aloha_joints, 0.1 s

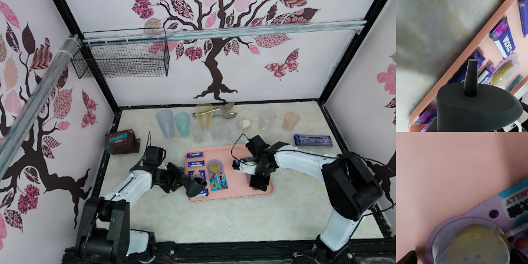R joints 33 104 63 -42 -1 -42, 282 -119 24, 9 9 -99, 96 -28 6, 83. L joints -8 78 36 -25 33 -64, 261 187 66, 27 -56 -78, 69 -45 57, 33. Camera -120 76 886, 60 5 -79, 2 -100 -5
[-0.141, 1.361, 0.636, -0.443, 0.573, -1.115, 0.36, 0.572, 1.817, 1.096, -0.726, -0.020, -0.730, 0.91]

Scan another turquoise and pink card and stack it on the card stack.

[-0.141, 1.361, 0.636, -0.443, 0.573, -1.115, 0.00, 0.581, 1.816, 1.066, -0.682, 0.003, -0.736, 0.92]
